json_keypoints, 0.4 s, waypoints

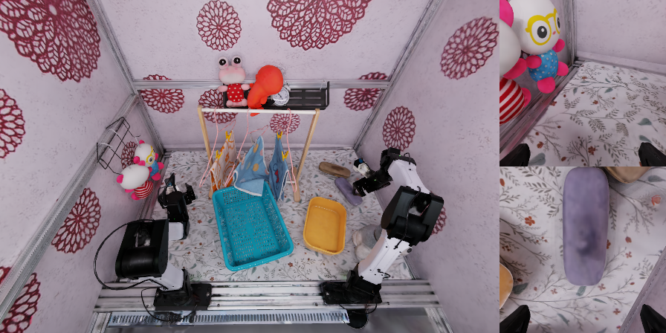R 384 -451 122, 22 4 -97, 37 -93 5, 93. L 388 388 132, 89 37 -26, 39 -92 0, 93. Camera -129 63 896, 64 0 -76, -1 -100 0
{"right": {"points": [357.1, -456.1, 238.7, 362.9, -398.7, 119.2, 404.8, -503.5, 124.4]}, "left": {"points": [280.7, 342.9, 163.1, 409.3, 335.5, 131.4, 365.8, 439.8, 131.7]}}

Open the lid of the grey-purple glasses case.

{"right": {"points": [403.9, -445.1, 178.4, 390.8, -397.1, 55.5, 429.9, -502.9, 61.9]}}
